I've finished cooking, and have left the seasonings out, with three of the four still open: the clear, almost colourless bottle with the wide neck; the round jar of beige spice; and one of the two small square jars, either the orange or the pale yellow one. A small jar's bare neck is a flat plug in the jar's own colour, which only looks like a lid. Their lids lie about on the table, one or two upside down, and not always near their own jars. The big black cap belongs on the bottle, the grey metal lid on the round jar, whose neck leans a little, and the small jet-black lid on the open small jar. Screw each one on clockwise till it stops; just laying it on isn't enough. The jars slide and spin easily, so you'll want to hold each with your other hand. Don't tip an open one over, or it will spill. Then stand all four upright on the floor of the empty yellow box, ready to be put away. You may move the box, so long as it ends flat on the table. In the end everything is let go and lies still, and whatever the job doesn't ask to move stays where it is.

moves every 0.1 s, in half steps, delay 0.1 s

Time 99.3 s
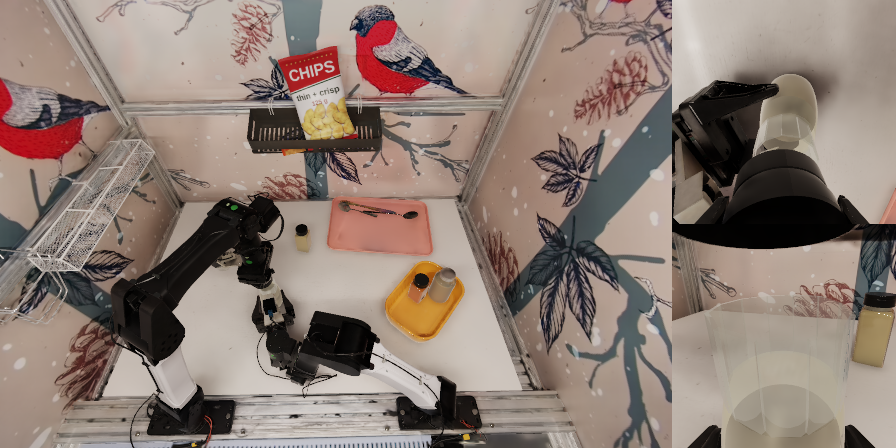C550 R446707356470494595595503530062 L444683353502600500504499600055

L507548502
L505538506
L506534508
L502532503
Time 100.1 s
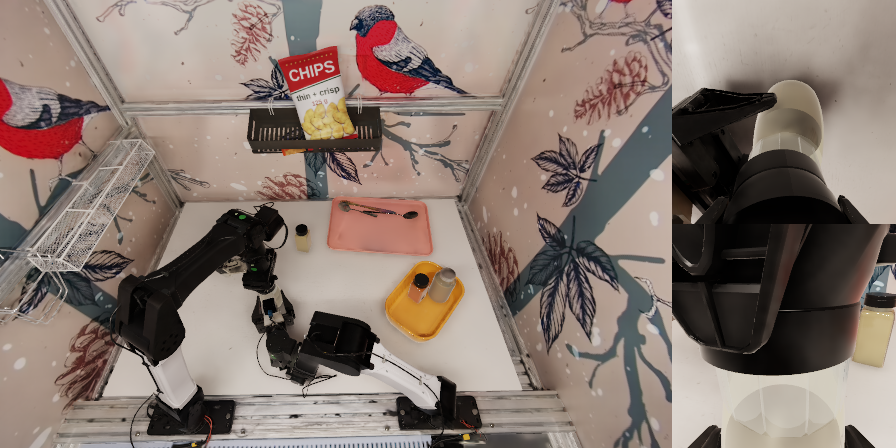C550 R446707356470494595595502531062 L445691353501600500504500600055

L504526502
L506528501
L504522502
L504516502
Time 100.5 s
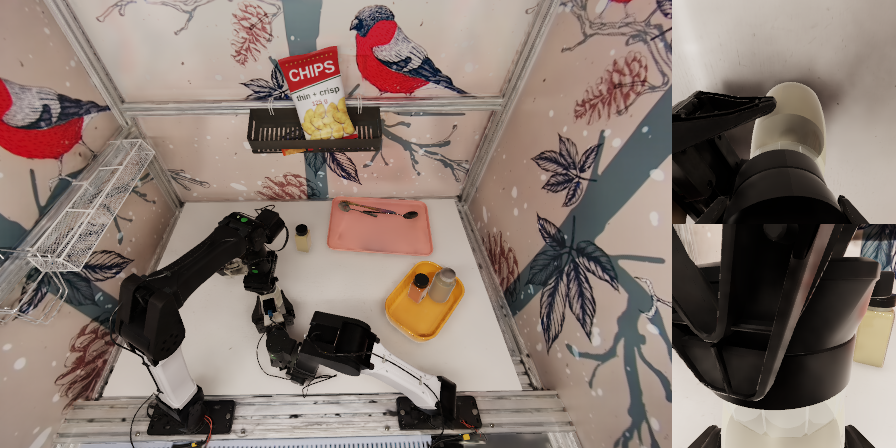C550 R446707356470494595595503530062 L445694353501600500504500600055

L503512500
L503510500
L503510500
L503510500
L503508500
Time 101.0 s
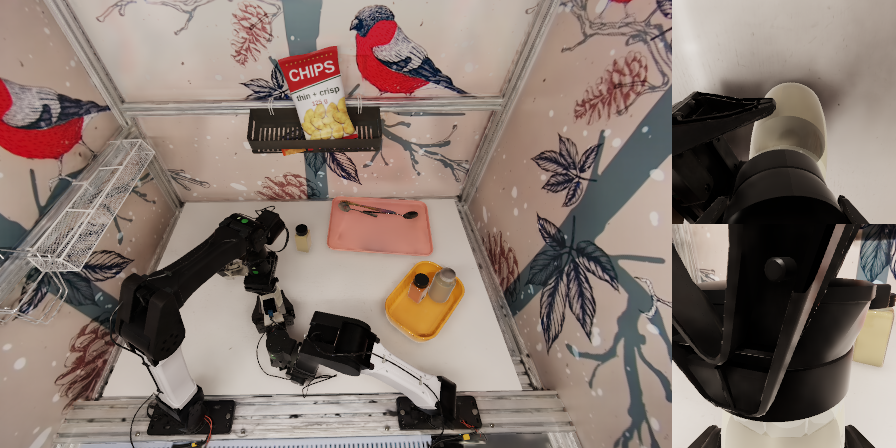C550 R446707356470494595595503530062 L445695353501600500504500600055

L503506500
L502506499
L502506499
L502504499
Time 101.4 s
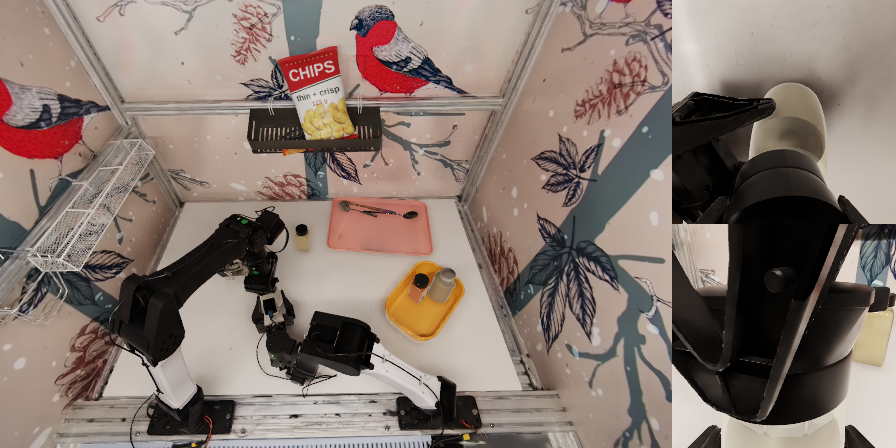C550 R446707356470494595595503530062 L445695353502600501504499600055

L502504499
L502504499
L502504499
L502504499
L502504499
L502504499
L501514502499500498504
L500520507
L500526510
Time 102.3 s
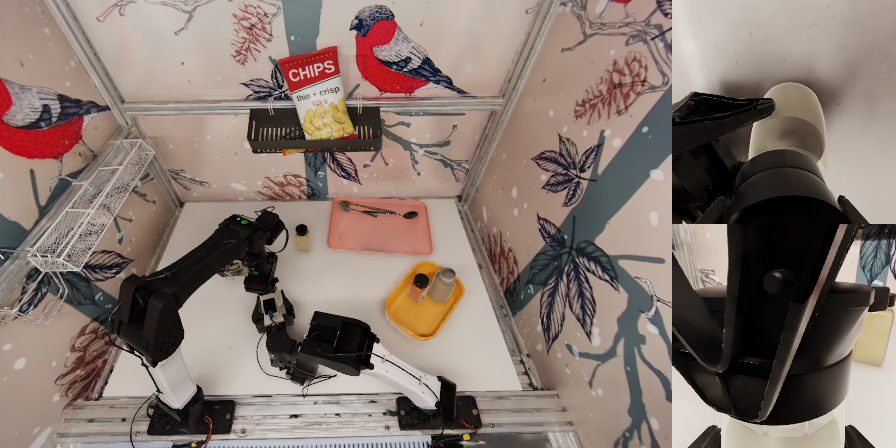C550 R446707356470494595595503530062 L445695353502600501504499600056

L498530511
L501530512
L501530512
L503530510
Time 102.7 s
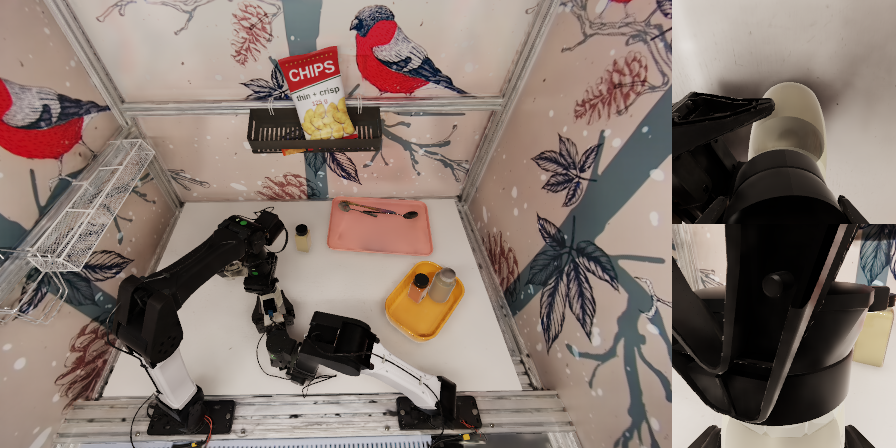C550 R446707356470494595595503530062 L445695353502600502504498600056

L501530512500542503500
L501530512501584504500
L501530512504622505500
L501530512505644506500
L501530512506656508500
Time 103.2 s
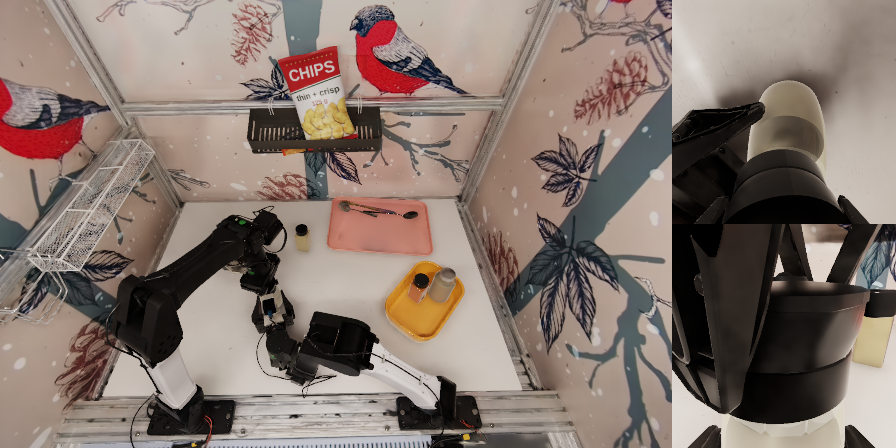C550 R446707356470494595595502530062 L445695354503600501542498591055

L502530513506660508500
L502530513506662508500
L502530513506664508500
L502526513506662508500
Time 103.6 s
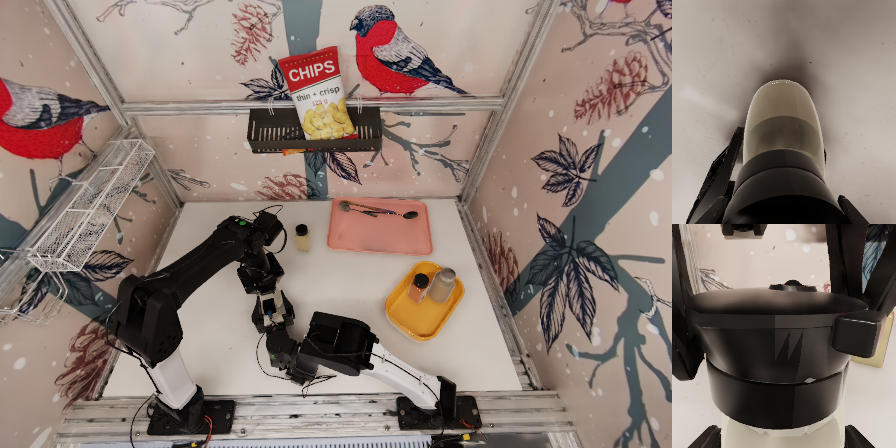C550 R446707356470494595595502530062 L445697354502600501592498538056

L502518513508658507500
L500500500500500500500
L500500500500500500500
L500500500499480498500
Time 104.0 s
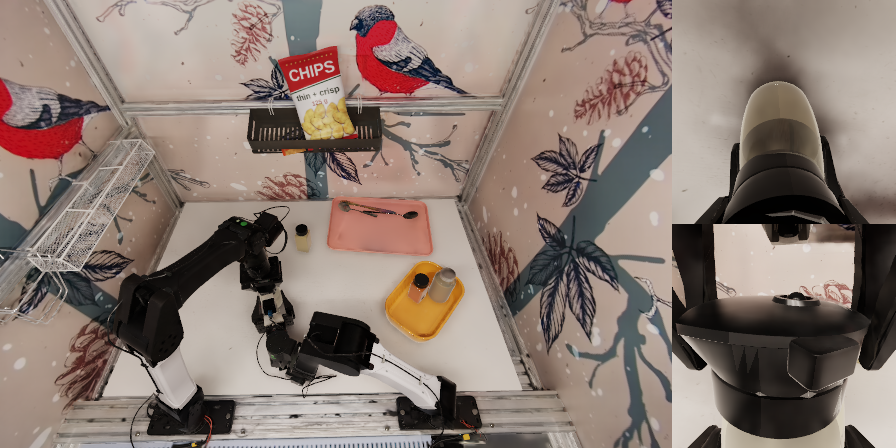C550 R446707356470494595595502530062 L445697354502600501596498527056

L500500500500492500490
hold
L500500500500498500504
hold
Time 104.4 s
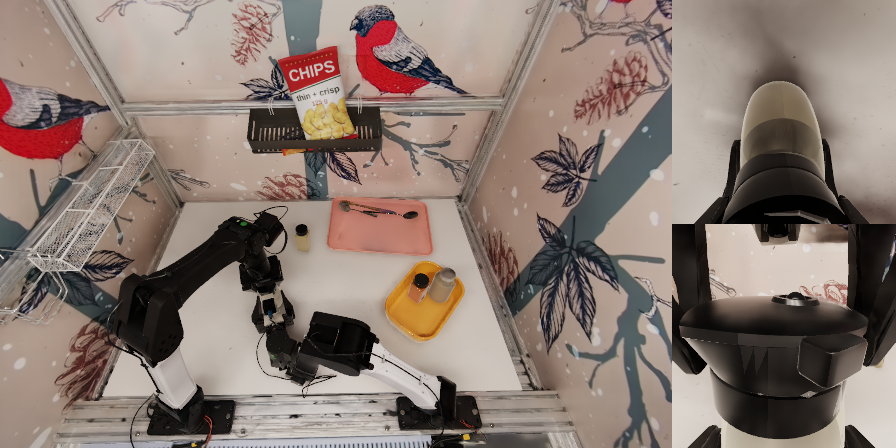C550 R446707356470494595595502530062 L445697354502600501595498530056

L502502503500498500490
L502502506
L502502506501530502504
L502502506504564502500
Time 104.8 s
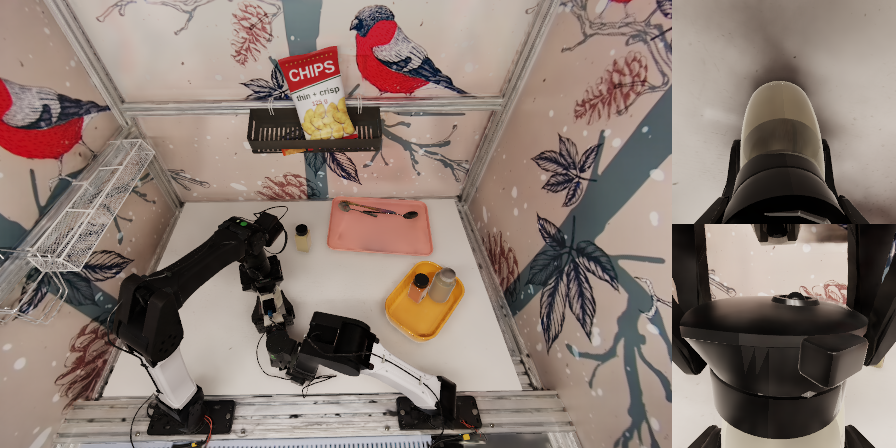C550 R446707356470494595595502530062 L445697354502600501596498529056

L502502506505592504490
L502502506505608504490
L502502506505616504504
L504502505505620504500
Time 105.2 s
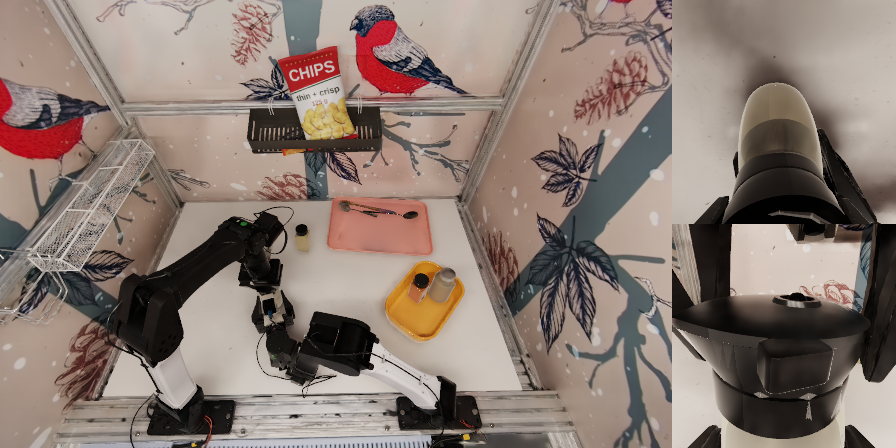C550 R446707356470494595595502530062 L445697355502600502599498487056

L504502505504590502490
L502502506504560502490
L503502508501534502504
L502502506501520502500
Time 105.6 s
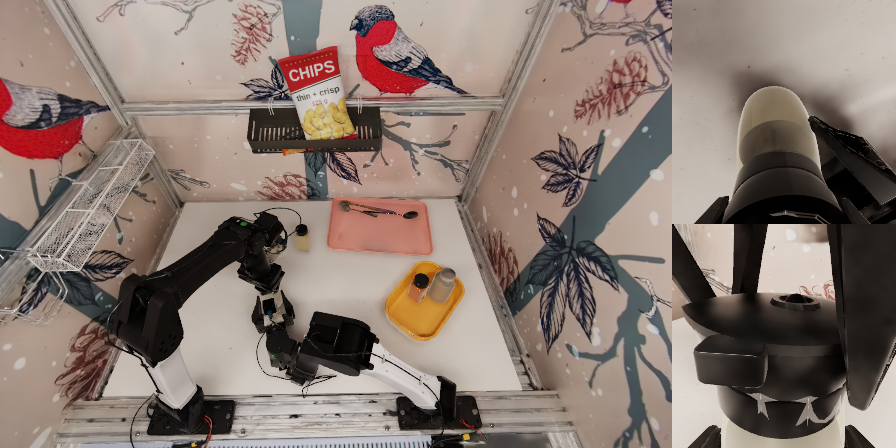C550 R446707356470494595595502530062 L445696355502600502591499458056

L502502506501520502490
L502502506501520502490
L504502505501520502504
L504502505501520502500
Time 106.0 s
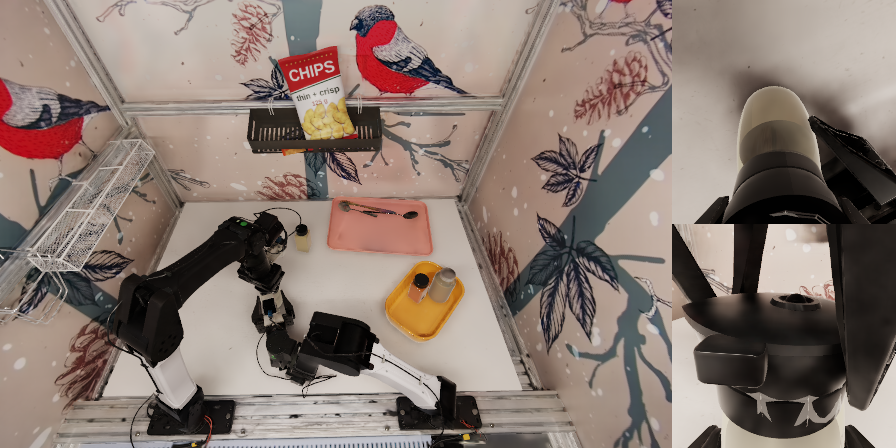C550 R446707356470494595595502530062 L445696355502600502591499458056

L504502505501520502490
L504502505500520500490
L505502506500520500504
L505502506500520500500
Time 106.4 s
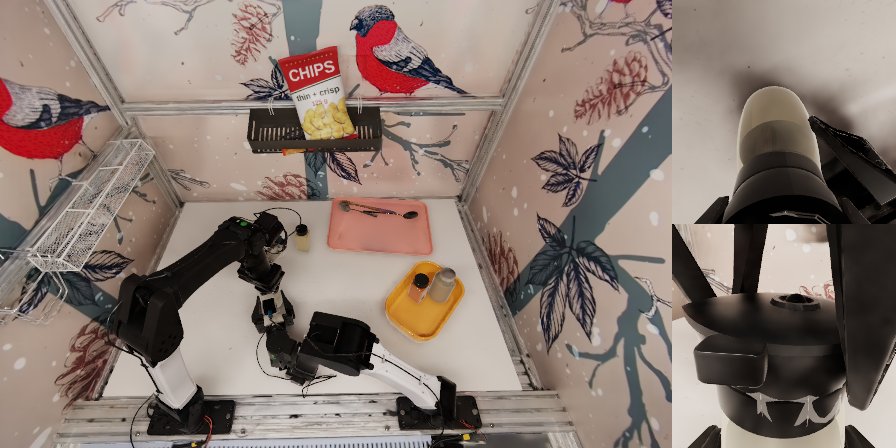C550 R446707356470494595595502530062 L445696355502600502591499458056

L504502505501520502490
L502502506504566502490
L502502506505614504504
L504502505505612504500
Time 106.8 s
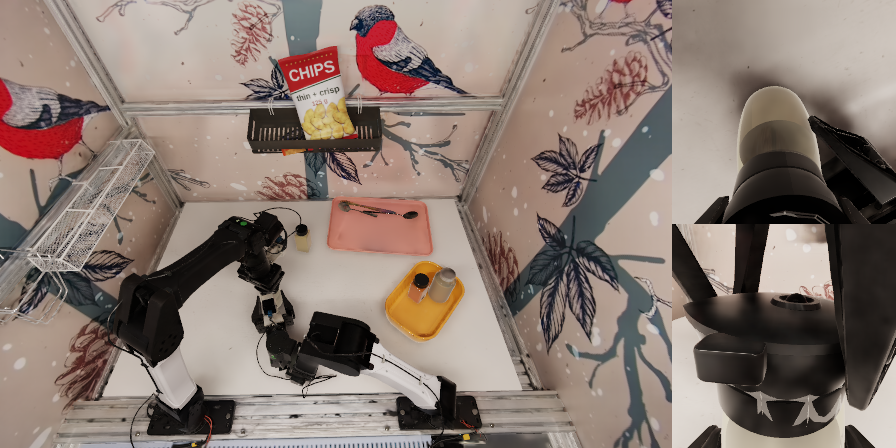C550 R446706355470494595595502530062 L446696355503600502585498447056

L505504504505586504490
L505504504504552505490
L504504505502532503504
L505504504502520503500
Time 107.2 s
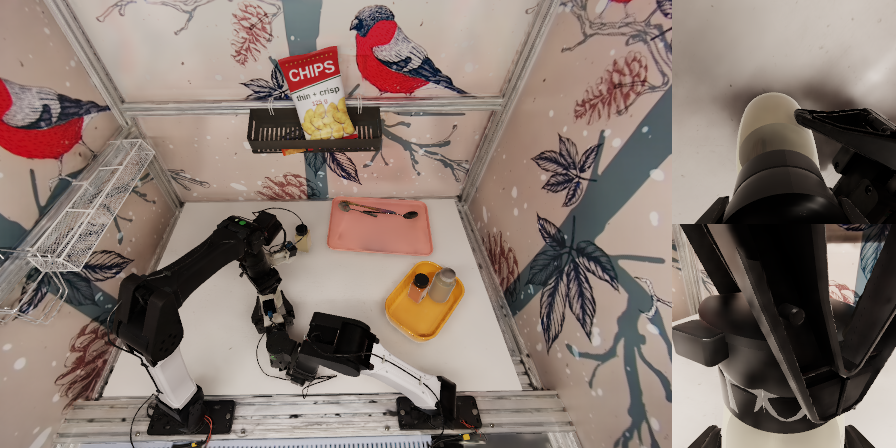C550 R446706355470494595595503531062 L446696355504600502565499424055

L504504505502514503500
L504504505502510503500
L504504505502510503500
L504504505501508502500
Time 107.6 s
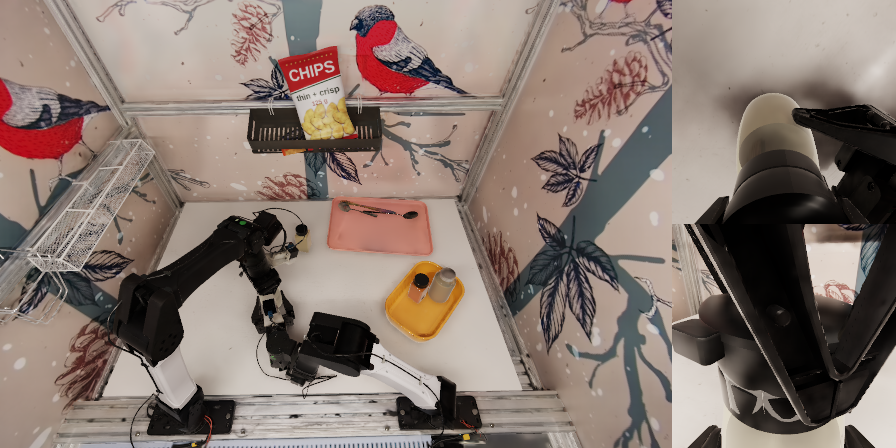C550 R446706355470494595595503531062 L446696355503600502562499422055

L505504504501508502500
L505504504501508502500
L504504505501506502500
L504504505
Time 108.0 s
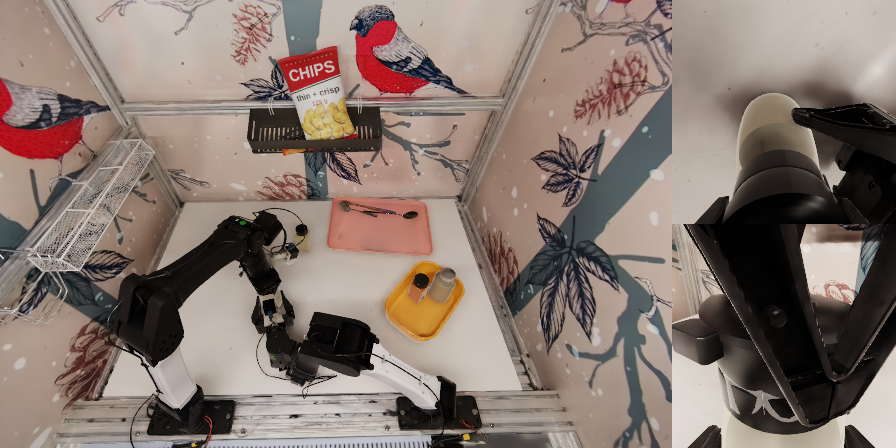C550 R446706355470494595595503531062 L446696355503600502561500421055

L504504505504552502500
L504504505506600505500
L504504505505590504490
L502504506504564502490
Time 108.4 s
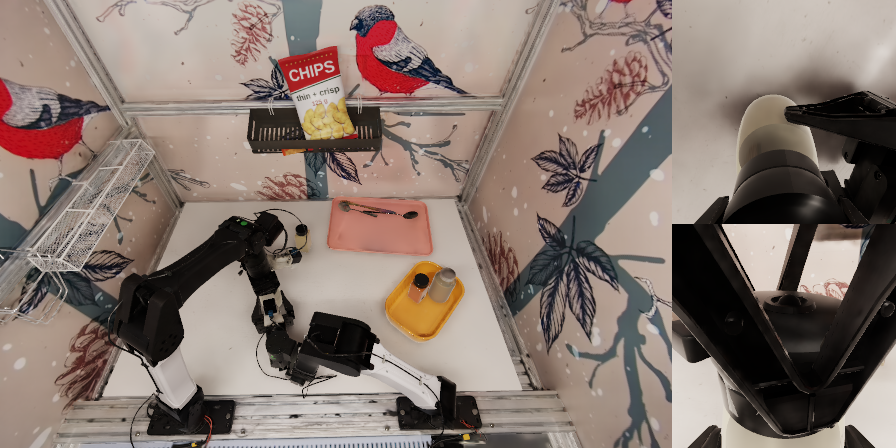C550 R446707355470495595595505530062 L446696354502600503537502407056

L502504506503536500504
L502504506501528502500
L502504506501528502500
L502502506503526500500
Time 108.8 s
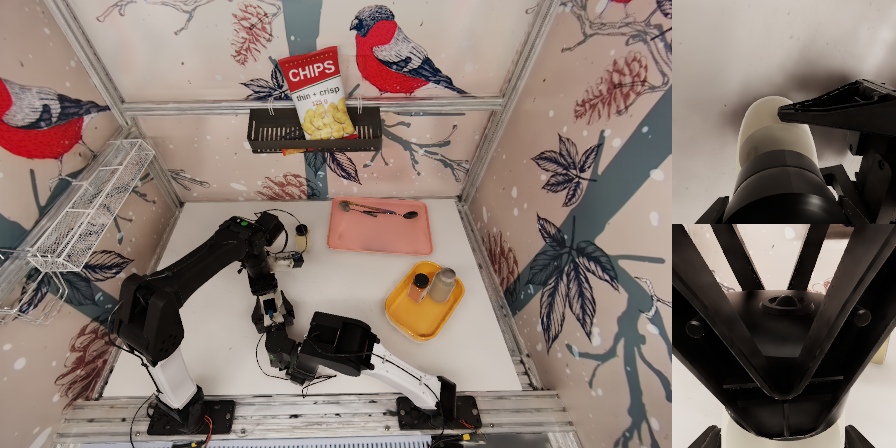C550 R446707355470495595595505530062 L447696354503600503533502406056

L502502506501526502500
L502502506501526502500
L501502504501526502500
R500502500504498495490 L501502504501526502490
R499502498504498495490 L501502504500524500490
R499502498504498495490 L502502503500524500504
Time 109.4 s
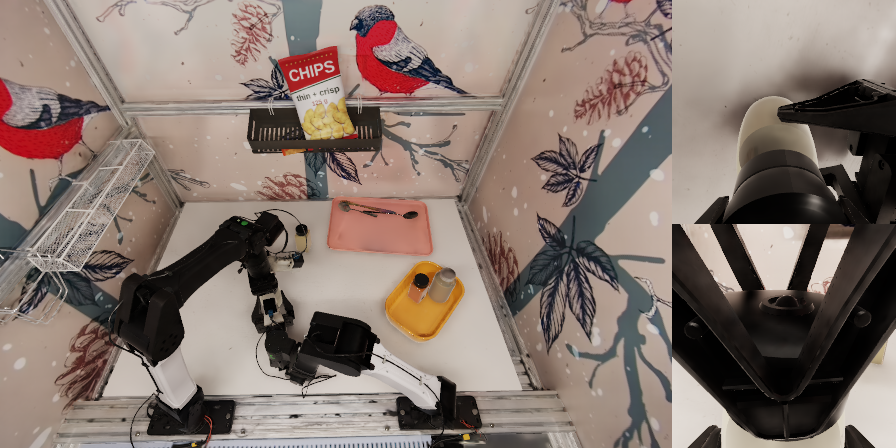C550 R446707355471495595595505530062 L447696354503600503533502406056

R499502498504498495490 L502502503501524502500
R499502498504498495490 L501502504503548500490
R499502498504498495490 L501502504504572502490
R498502497504496495490 L500502503502570503504
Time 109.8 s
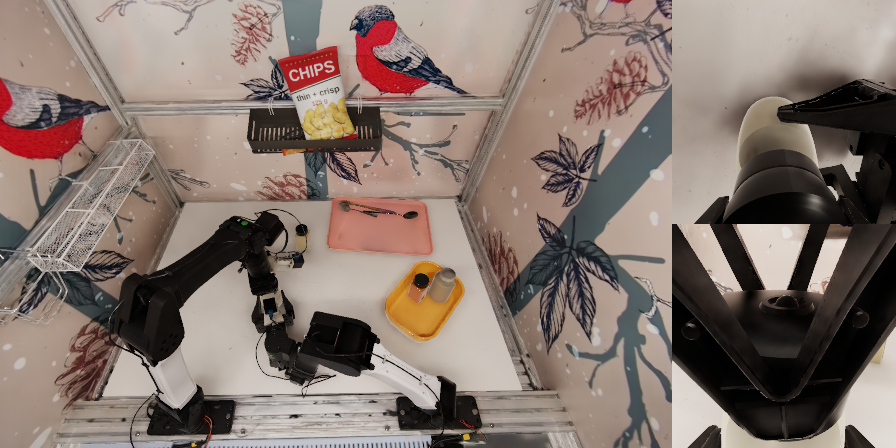C550 R446707356473495596596505527062 L447696355504600503528502404056

R494502495504492495490 L498502501502562503500
R491502494504490495490 L494502499501550504490
R490502493505490494490 L494502499501538504490
R490502493505490494490 L496502498501528504504
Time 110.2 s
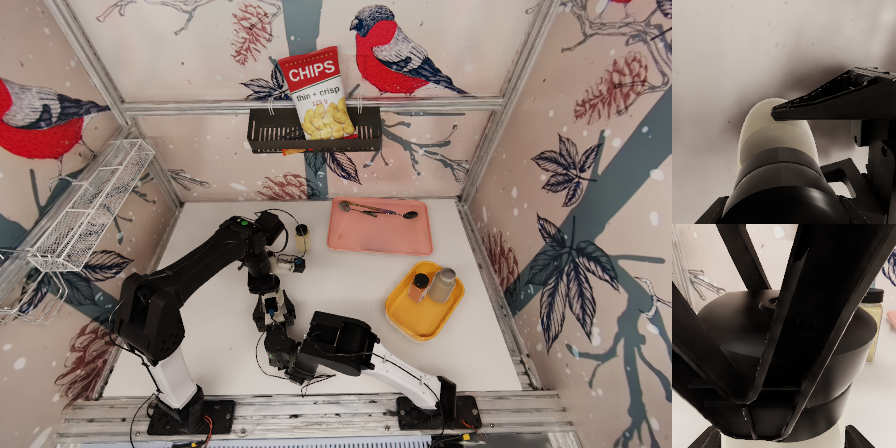C550 R447706356474495597596506526062 L448696355505600503512503401055

R490502493505490494490 L496502498501524504500
R491502494505490494490 L496502498501520504500
R491502494505490494490 L496502498500514503500
R491502494504490495490 L496502498500508503500
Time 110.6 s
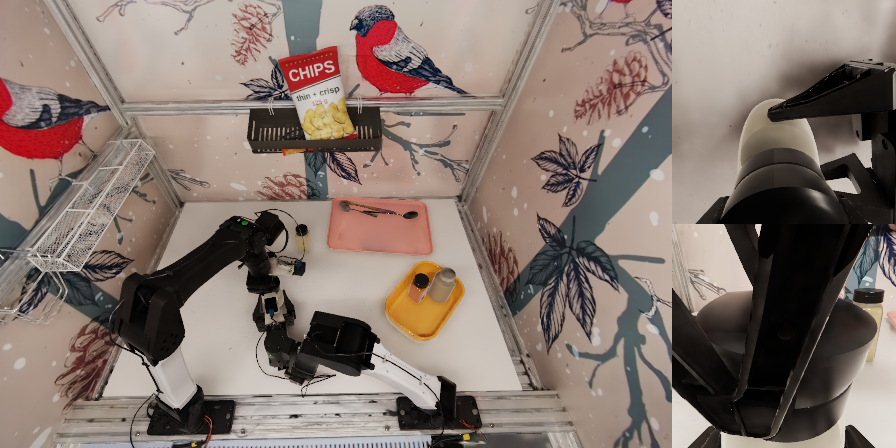C550 R447707356474495596596505527062 L448697355505600503504503400054

R491502494504492495490 L496502498500506503500
R492502496502494496490 L496502498
R493500498503494498490 L496502498
R493500498503494498490 L496502498
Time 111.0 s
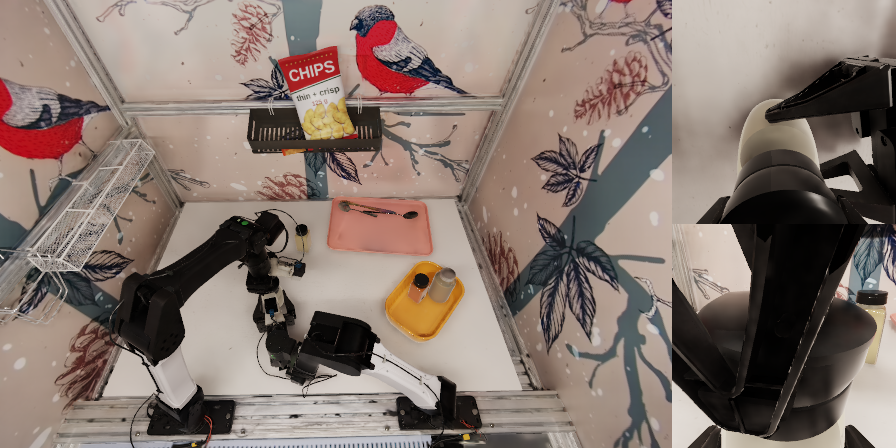C550 R447707356472495596596504528062 L448697355505600503502503400054

R493502498 L496502498
R493500498 L497502500
R493500498 L497500500
R493500498
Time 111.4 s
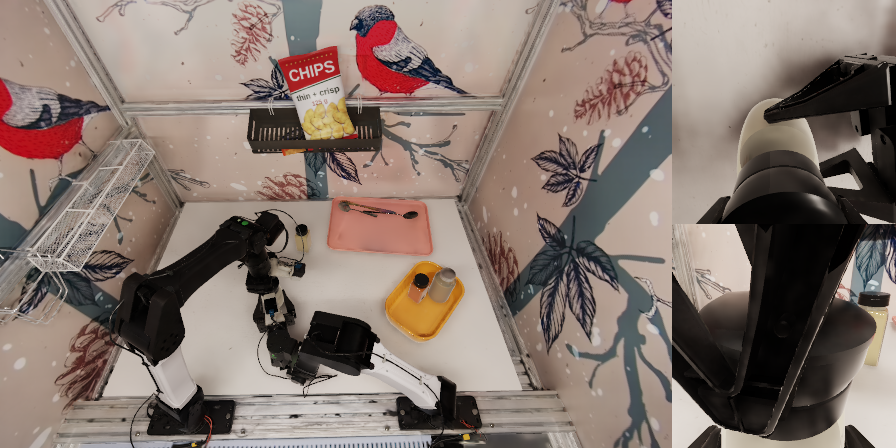C550 R447707356471494596596503529062 L447697355504600503502503400054

R495500496
R495500496
R495500496
R495500496
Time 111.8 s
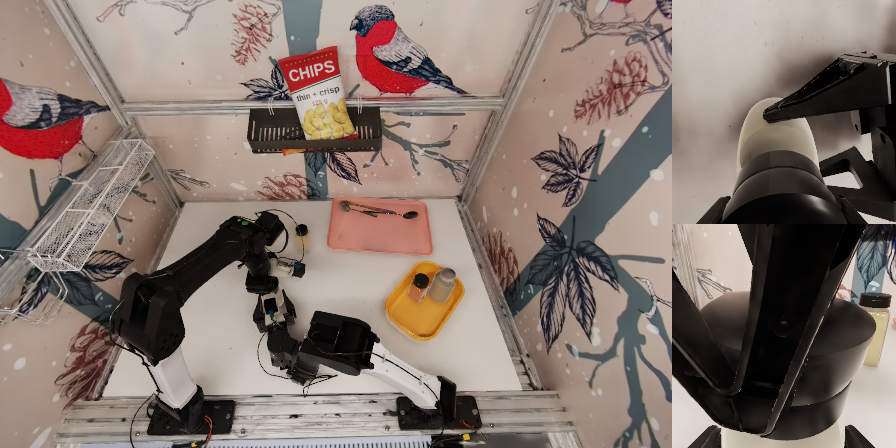C550 R447707356471494595596502529062 L447697355504600503501503400054

R496500498
R496500498
R496500498
R496500498498500501514
R495500496498500501514
R498500497500500503523
R508478501500508513513 L502500499498486497500
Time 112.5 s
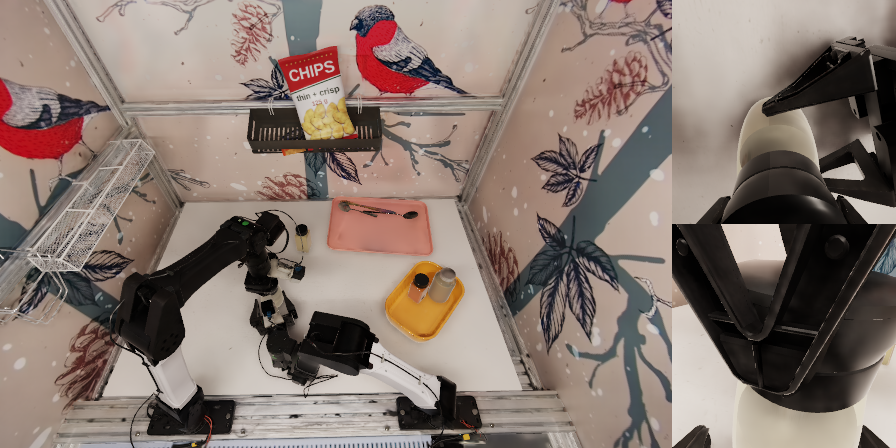C550 R444709355465496594594497535080 L447697355502600504493504400054

R517470490500512513507 L503500498496480495500
R529466478500516513500 L505500496496478495500
R534458462500516513500 L505500496496478495515
R538450451500516513500 L503498498495476494515
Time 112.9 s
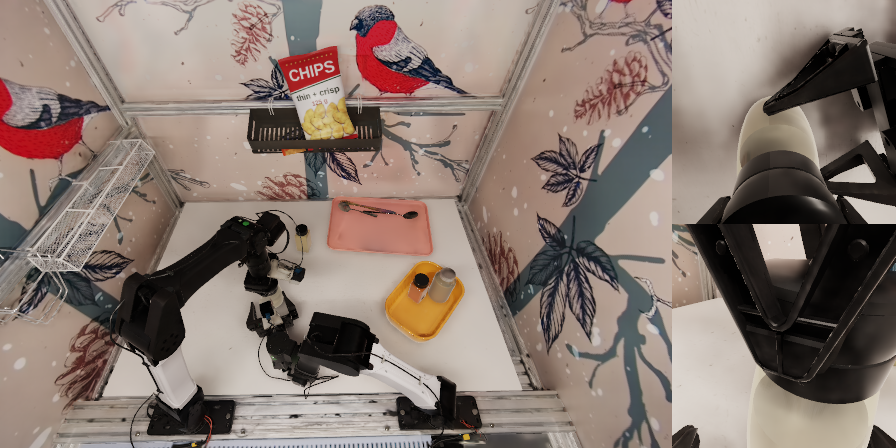C550 R444710353462497593593496538087 L447697355501600504490504401056

R537446470501518514500 L505490496497474492523
R536442495503524520500 L504472499500474490514
R554426502501526522500 L507452500502476489508
R571412492497524520500 L507438500502478489500
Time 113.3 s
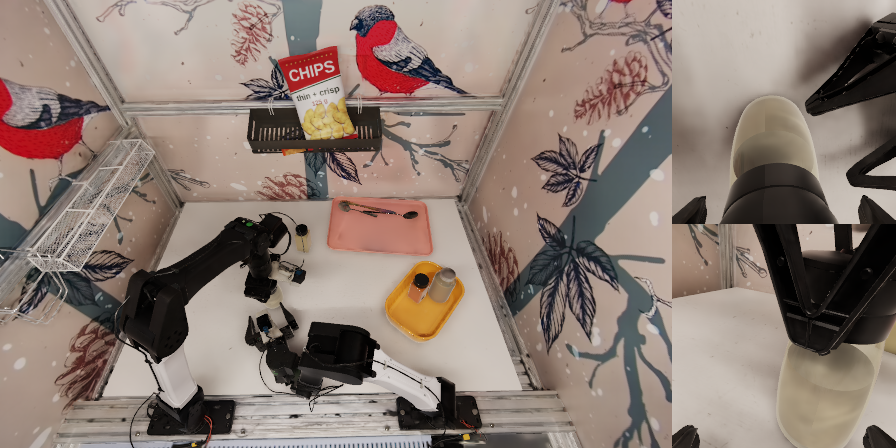C550 R444711345457501590590492543087 L446699354498600502490501400081

R596408491492524519500 L507432500503478488500
R606400501490526523500 L506438498502478489500
R609400515490530527500 L504446492500478490500
R606398538492530529494 L490442493500478487500
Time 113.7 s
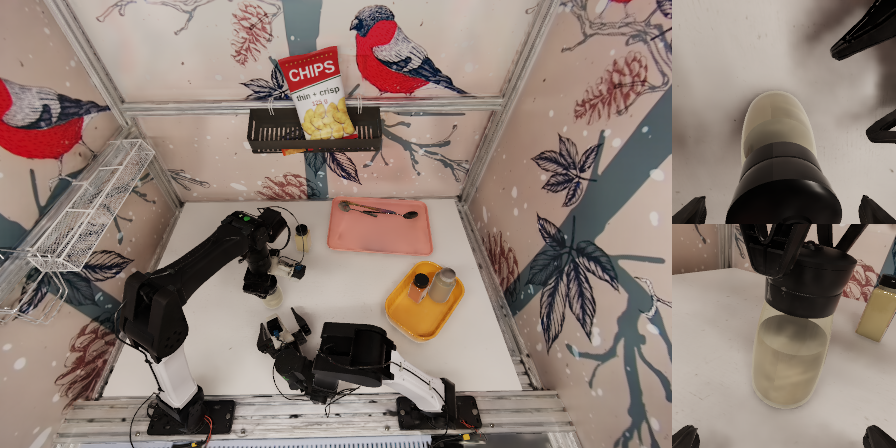C550 R456709339456512589589487545087 L447693355499600502490502400081

R601398554492530529494 L478442494501478482500
R598396571492532529500 L466438495500476477500
R580402563497530530500 L470438497505478476500
R563408570496528525495 L466444495507480470500
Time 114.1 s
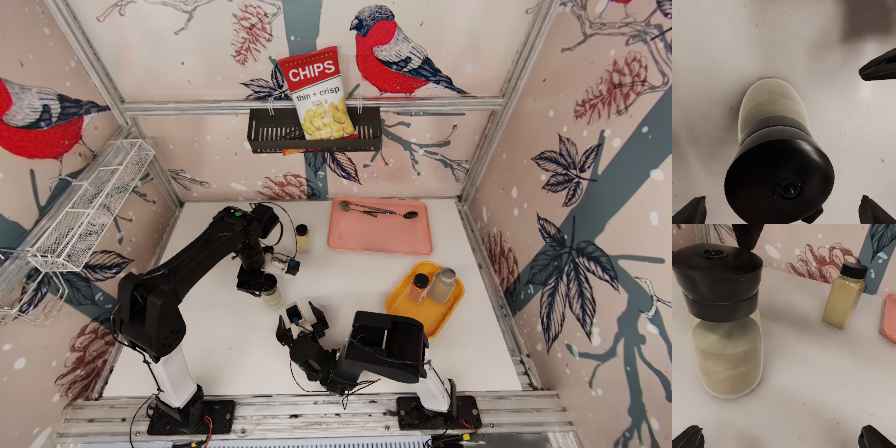C550 R468704345461520590591491541082 L442690355502600500494500400081

R554416582494526522495 L462456493510482463500
R555414596493526520500 L452468493509482458500
R540404610497528522500 L472480499511482454500
R521400612498526524500 L498486507513486450500
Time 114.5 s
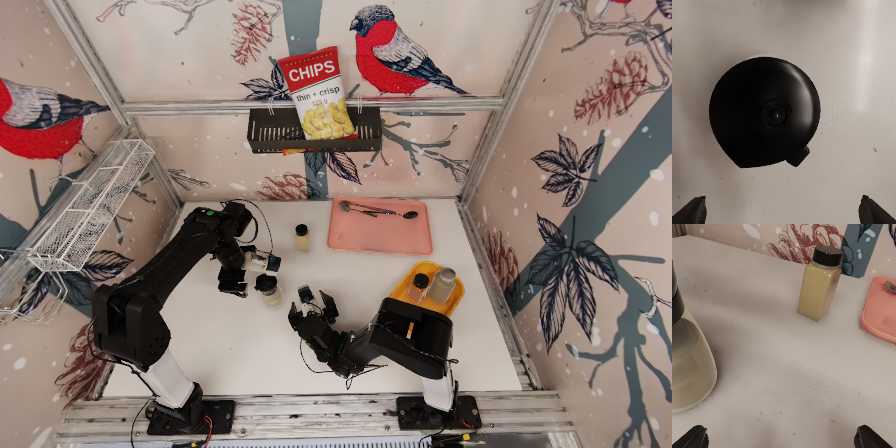C550 R475704356466531589592492538077 L432689353515599500499500400081

R508402607501522522500 L516490508513488450500
R506406608500522520493 L520486513514486449500
R503412610500524517493 L518482514516484451500
R500416610501524514500 L519478516517484452500
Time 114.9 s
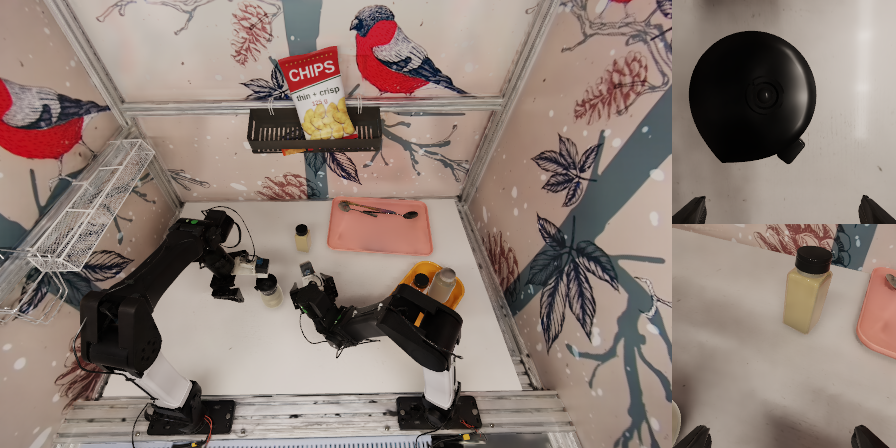C550 R473701369467539586593497537070 L432694352532595501500501400081

R496428611500524510500 L519476516515484454500
R497434610500524507500 L522476516515484454500
R497432610502526506500 L519476516515484456500
R499426606503526508500 L519474516513484458500
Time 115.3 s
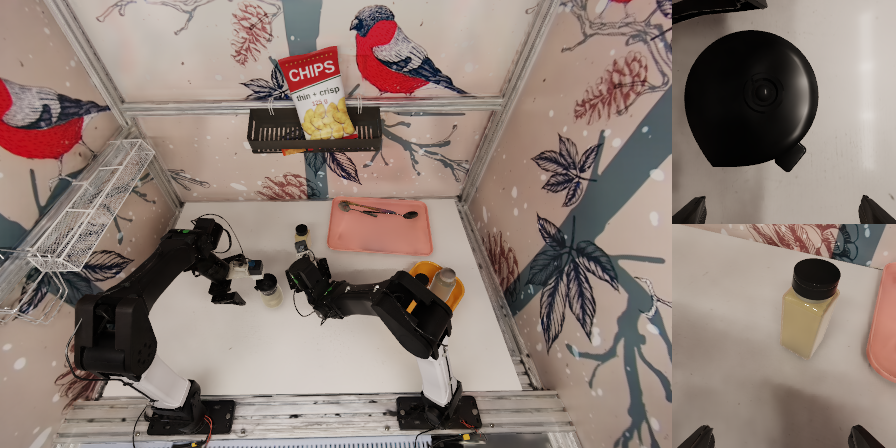C550 R469701381470548582593498536070 L433696351545589503502503400081

R505422599506526508500 L518470517513486460500
R507420590509524508500 L516468518511486464500
R511420582512524509500 L514466515512486469500
R515420574516524508500 L514466515508486471500
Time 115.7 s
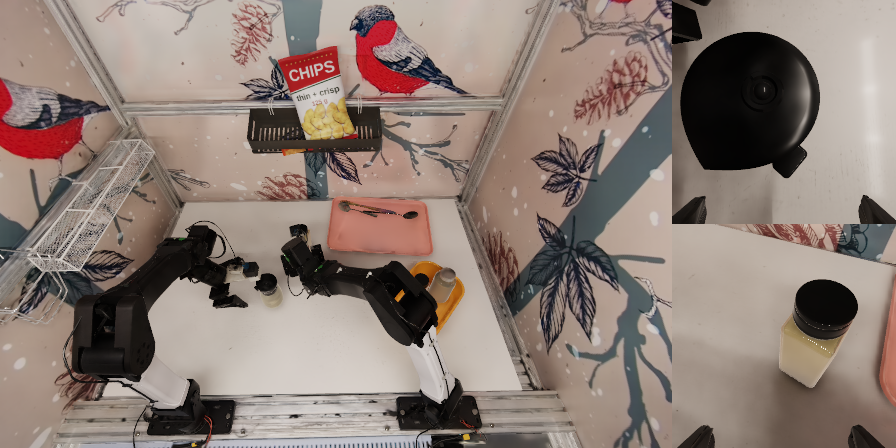C550 R465702391473557578594499534070 L434698352556582506504505400081

R518418561520524510500 L511464512508486477500
R522416553523524510500 L512466513507486470506
R522410549527524512500 L512472513506484465506
R521406552528524514500 L511476512507484462500
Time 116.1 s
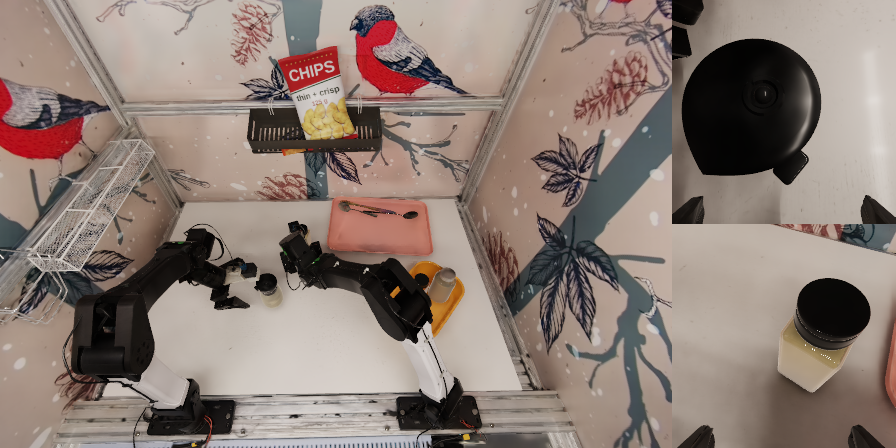C550 R465704392474561575594498534070 L435700352562578508505507400086

R520402553529524516500 L515474514507484462500
R518402554530524517500 L519472516507486460500
R520408550531522514500 L522470516507486460500
R519422538526520511500 L519470518507488462500
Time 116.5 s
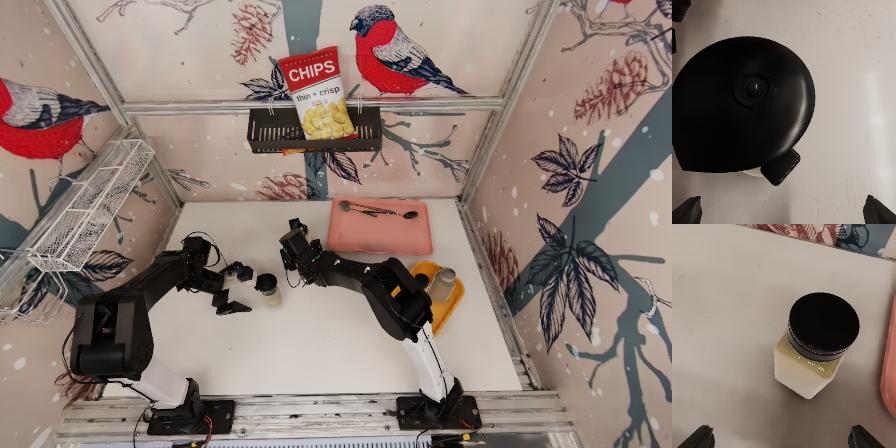C550 R465700395475557578595500531070 L436701351571570511508508401086

R515434526522516509500 L514468519503488470500
R510444517518512507500 L509466518502488476500
R508454511514508505500 L506466515500488480500
R505470506508506501500 L504468512497488482500
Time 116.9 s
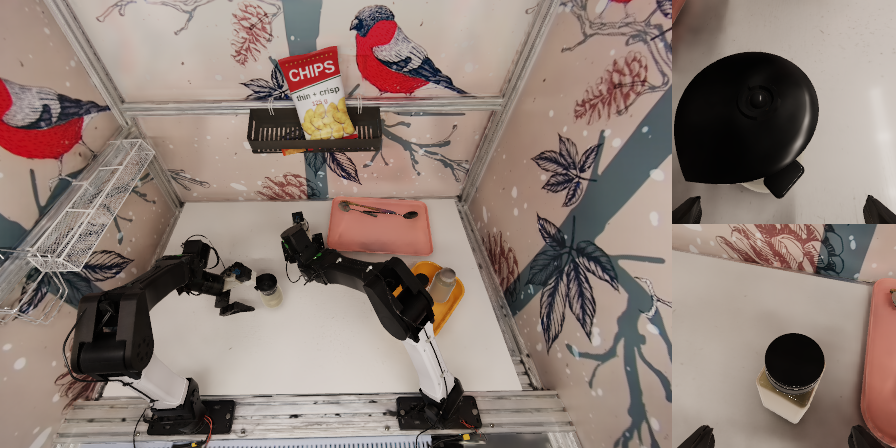C550 R467693399478550584597501525070 L438701352575565513508511401086

R503492500 L503468510496488485500
R500506497 L503468510496488485500
R499512496 L503472510496488488500
R499512496 L503476508497490490500
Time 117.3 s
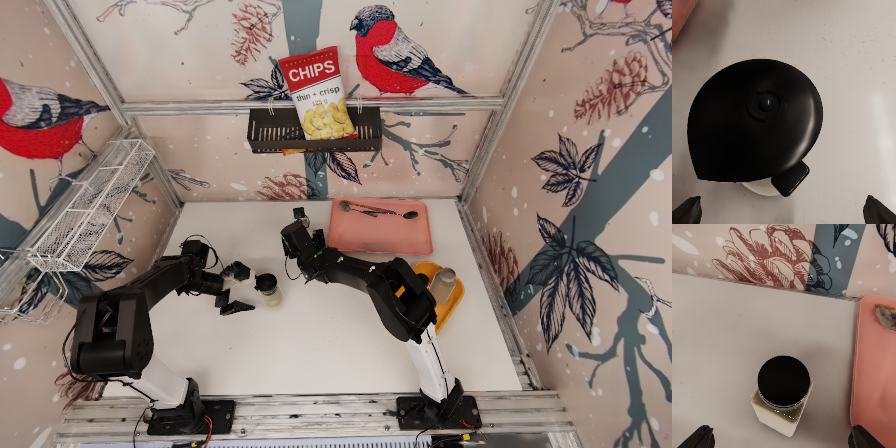C550 R468690400480547586597501523070 L438700353577562514511510401086

R499512496 L502480506498494494500
R500512497 L501484504
R500512497 L500492503
R500512497 L500496503
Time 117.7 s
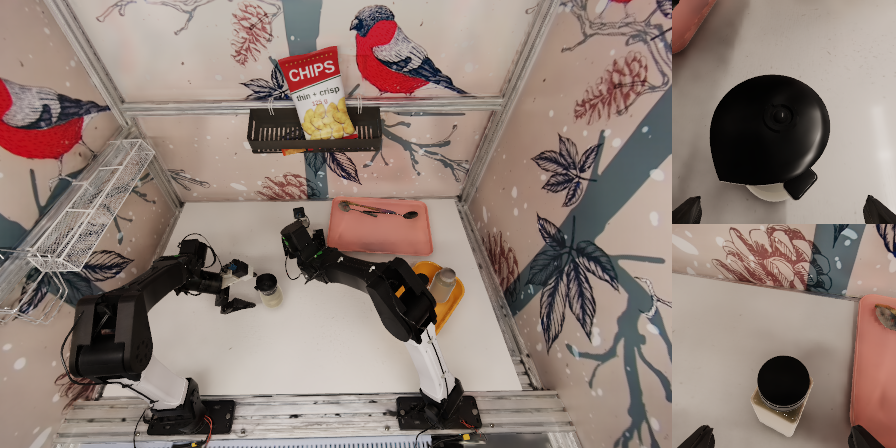C550 R468690400480547586597501523070 L438698353579559516514508401086

R500512497 L498496501
R499510498
R499510498
R499508498
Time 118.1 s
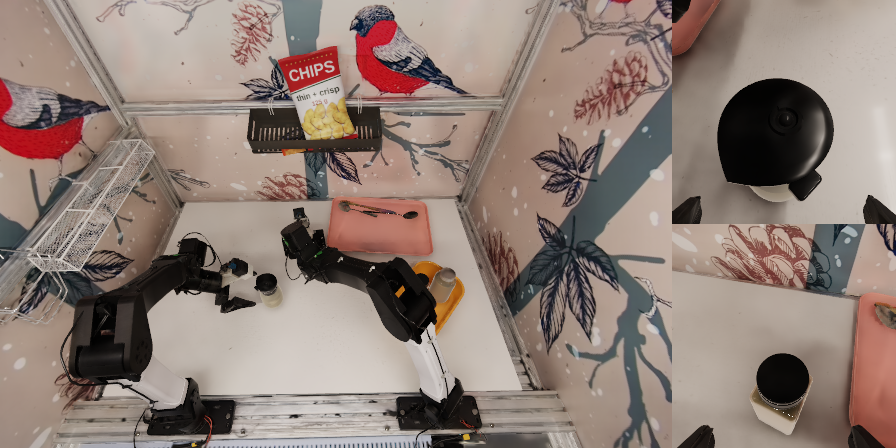C550 R468691399480548585597500523070 L438697354579559517514509401086

R497508500
R497506500
R497506500
R500506500
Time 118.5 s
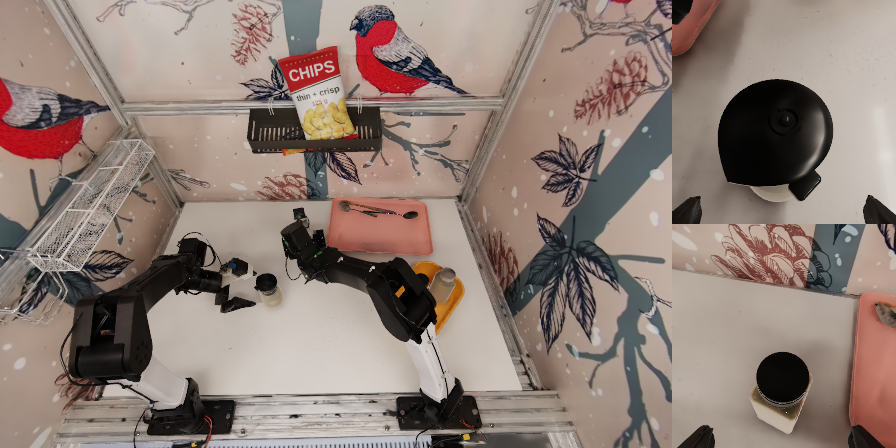C550 R468691399479548585597500523070 L438697354579559516514508401086

R500506500
R500506500
R500506500
R500504500
R500506500
R500504500
R500504500
R500504500
R500504500
R495514524501500502500 L516518508
R492522546 L534532515
R484526559 L546542515
R488520564 L554554512
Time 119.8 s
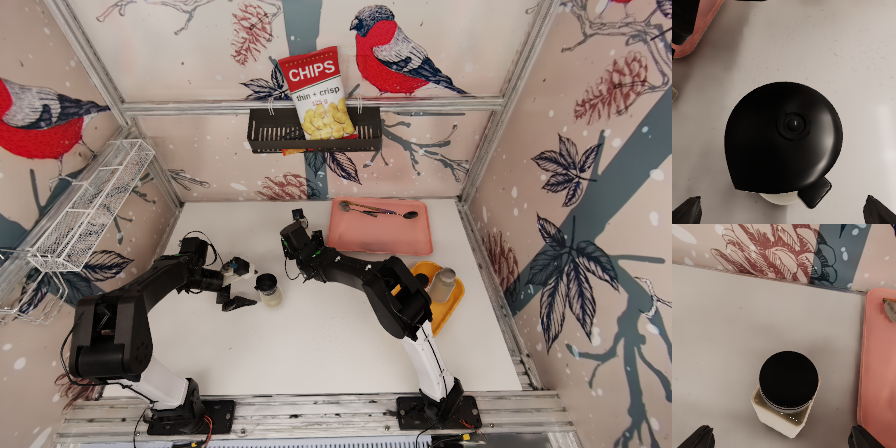C550 R466696403480550584597500524070 L441698355579559517513511402086

R490506553504500505500 L543552510494496499500
R487498540505498504500 L534544512497494500500
R488490524505498504500 L522530509
R492488516 L515522506
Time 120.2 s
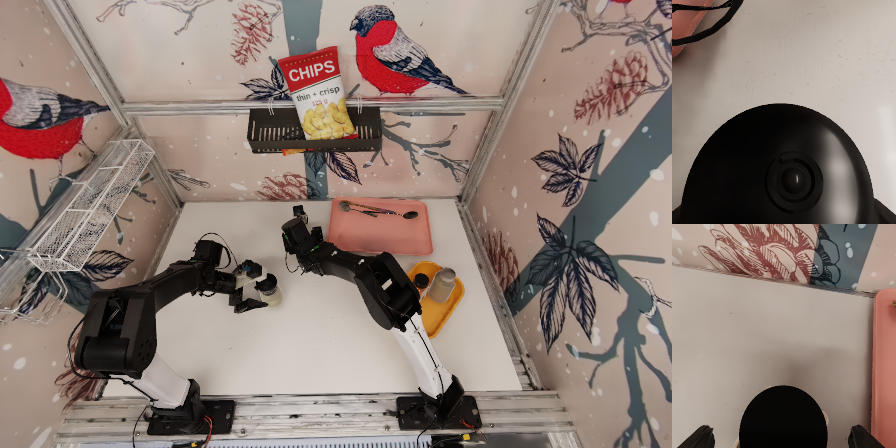C550 R465700410480550584597500523070 L446703356578559518514511402086

R496486511505500504491 L510520503494498499492
R497484510505500504491 L509520498494498499492
R497486510504500505481 L509522496494500499483
R497486510502500503486 L509520496494500499487
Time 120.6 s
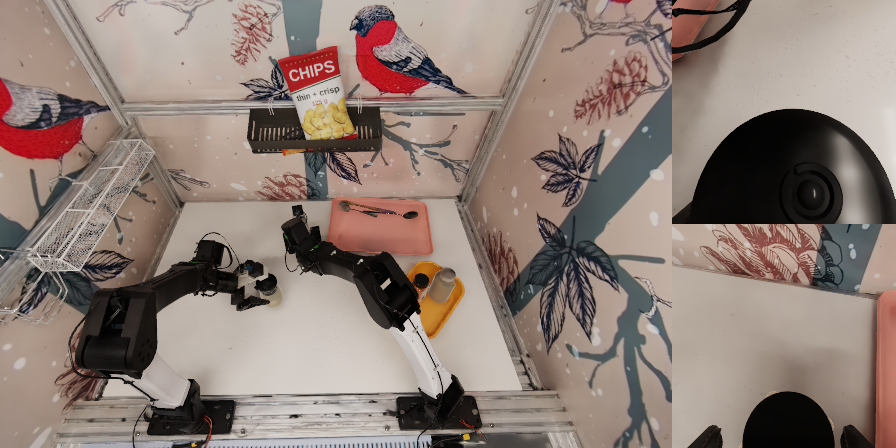C550 R465700410479550584597500524059 L446703357578559519515512402077

R499488508502500503470 L507518492494500499470
R500492507503500500477 L505514494494500499477
R504470495500500500486 L502506496497500500485
R508440487501498502486 L502506496498500501485
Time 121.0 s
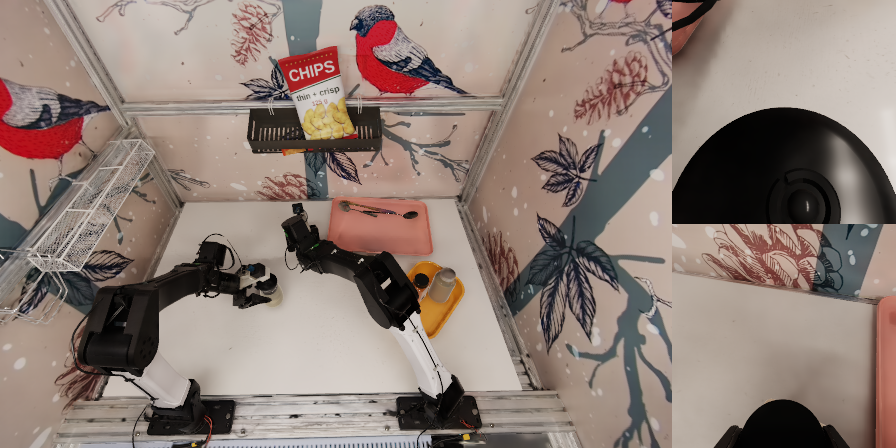C550 R465698411479549585597501524040 L447704357579559518515510402060

R508438487501500502486 L502506496498500501485
R518416471501498502490 L501506494
R527394460 L501506494
R534374449505496504490 L499506496
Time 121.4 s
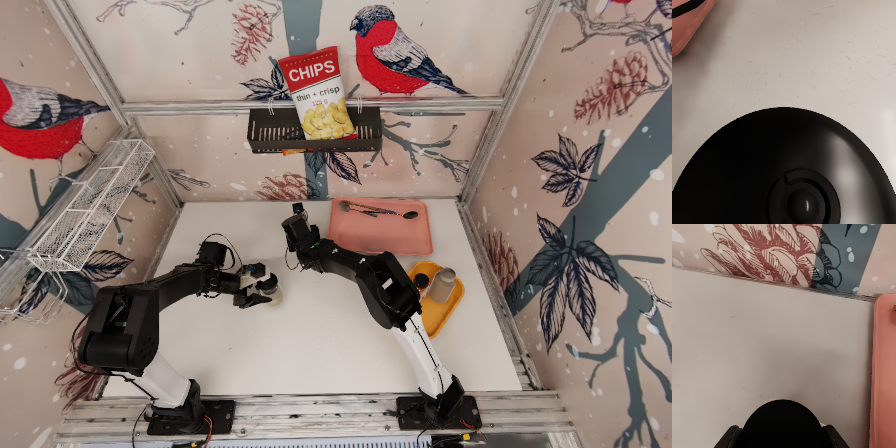C550 R466695409479551584597500524040 L448704357579559519515510402060

R526392458505496504490 L499506496
R532410453504496502490 L498506494
R538432444 L498506494
R548440431498494497490 L499506496
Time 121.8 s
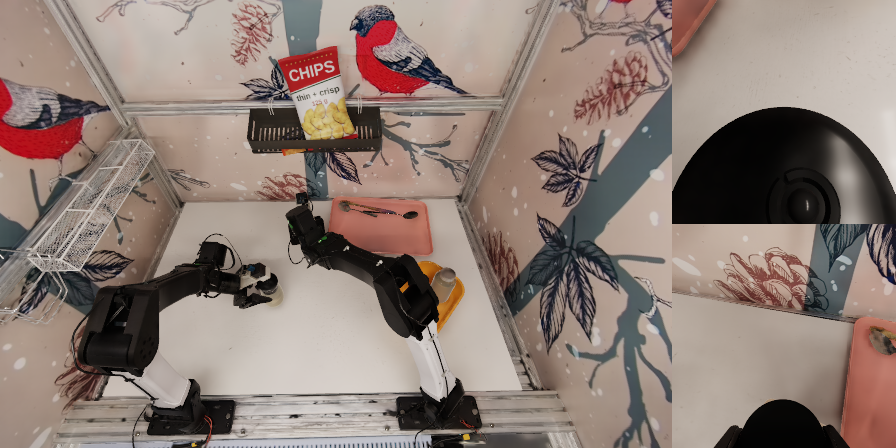C550 R471682404477548585597501525040 L448704357579559519515510402060

R536440445 L498506494
R538430444 L499506496
R542430439 L499506496
R555436426500494500490 L499506496
